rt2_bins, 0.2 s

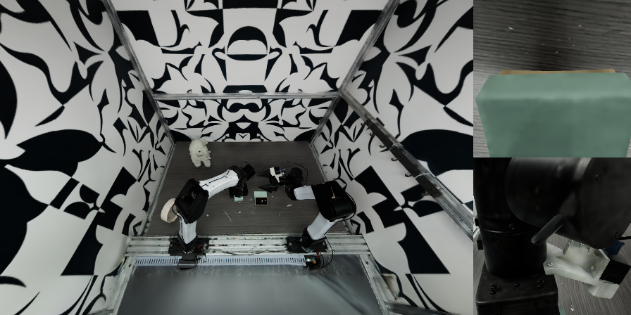R 279 -69 185, 0 100 0, 100 0 -2, 71. L 246 49 71, 1 -1 -100, 16 -99 1, 50. Camera -120 66 893, 62 -1 -78, -1 -100 1

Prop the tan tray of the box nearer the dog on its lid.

0 128 127 133 128 129 128 54 130 125 140 123 122 123 117
